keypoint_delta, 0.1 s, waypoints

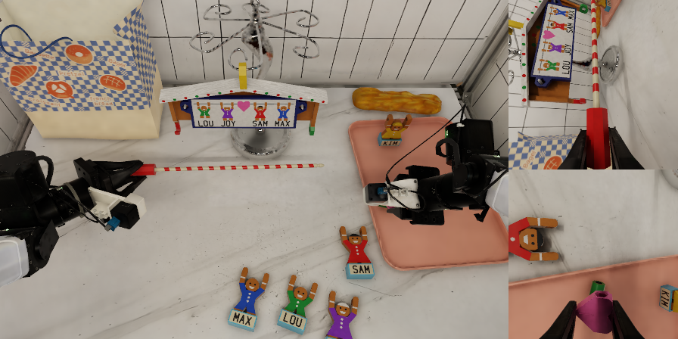R 275 634 352, -34 87 35, 1 -37 93, 35. L -206 558 368, 72 26 65, 2 92 -39, 20. Camera 714, 1 83 56, 100 -1 0

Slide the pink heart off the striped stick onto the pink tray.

R511509496491493479490527417 L500500500500480507501517491
